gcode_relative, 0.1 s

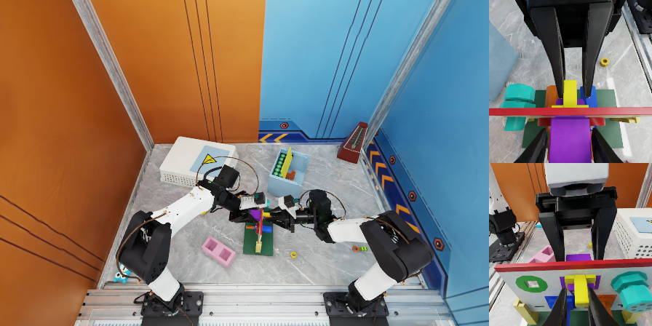R 252 -25 145, 6 99 -16, 100 -6 -3, 22. L 262 30 141, -4 -71 -71, -100 8 -2, 46. Camera -127 61 900, 64 0 -77, 0 -100 0

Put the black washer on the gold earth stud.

T1 G91 G1 X-1.6 Y-4.7 Z0.4 A0.0 B0.0 C0.0 S22.7
T2 G91 G1 X-0.1 Y5.9 Z1.4 A-0.2 B0.0 C-0.1 S47.6
